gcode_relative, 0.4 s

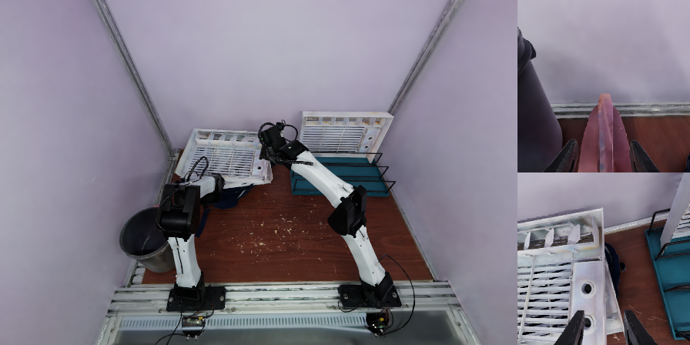R 510 22 233, 77 5 -64, -12 -97 -22, 33. L 338 427 118, 4 96 -28, 100 -4 0, 42. Camera -116 77 861, 63 0 -78, -1 -100 -1

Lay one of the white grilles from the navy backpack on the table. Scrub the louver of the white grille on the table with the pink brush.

T1 G91 G1 X-0.6 Y0.5 Z-1.9 A0.0 B0.2 C0.0 S34.2
T2 G91 G1 X0.0 Y0.0 Z0.0 A0.0 B0.0 C0.0 S42.4
